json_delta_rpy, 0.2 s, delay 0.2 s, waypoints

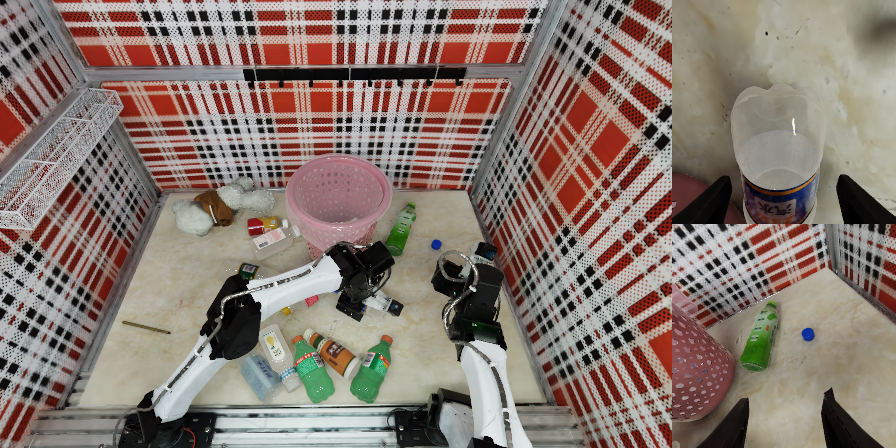R 318 -354 178, 90 -6 -43, -24 -89 -38, 51. L 296 -143 48, 18 -19 -97, -84 49 -25, 75. Camera -122 -72 878, 64 0 -77, -1 -100 0

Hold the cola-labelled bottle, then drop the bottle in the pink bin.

{"right": {"position": {"x": -0.7, "y": -0.1, "z": -0.8}, "grip": 0.58}, "left": {"position": {"x": 8.1, "y": -1.7, "z": -14.1}, "rotation": {"roll": -0.8, "pitch": -0.4, "yaw": 0.8}, "grip": 0.83}}
